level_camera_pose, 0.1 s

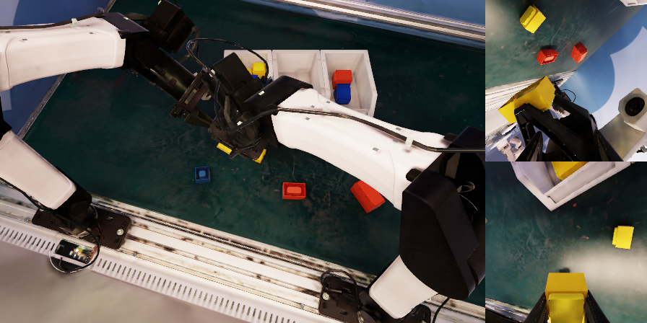R -27 576 334, -26 91 34, 84 38 -38, 31. L -36 530 354, 78 49 -39, 62 -59 51, 48. Camera 699, -1 90 44, 100 1 0
R493644334474591534584538462031 L491632339578549461562441551048

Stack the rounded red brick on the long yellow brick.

R504641333478591535590533472000 L493636338577555467564431534048
